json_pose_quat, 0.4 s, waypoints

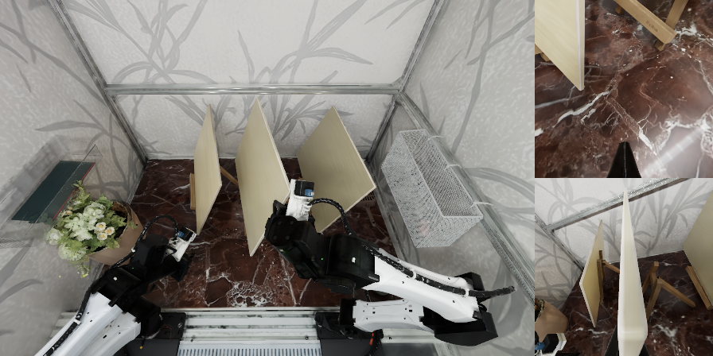R 204 -81 388, 91 28 -31, 16 -92 -37, 8. L 185 197 123, 58 -38 -72, -55 -83 0, 0. Camera -119 -57 880, 64 0 -77, 0 -100 0
{"right": {"position": [0.204, -0.081, 0.388], "rotation": [0.202, -0.808, 0.037, -0.553], "gripper": 0.008}, "left": {"position": [0.185, 0.197, 0.123], "rotation": [0.107, 0.888, -0.267, 0.358], "gripper": 0.000}}

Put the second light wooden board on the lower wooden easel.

{"right": {"position": [0.210, -0.093, 0.384], "rotation": [0.241, -0.782, 0.079, -0.569], "gripper": 0.000}, "left": {"position": [0.183, 0.196, 0.121], "rotation": [0.109, 0.889, -0.269, 0.354]}}
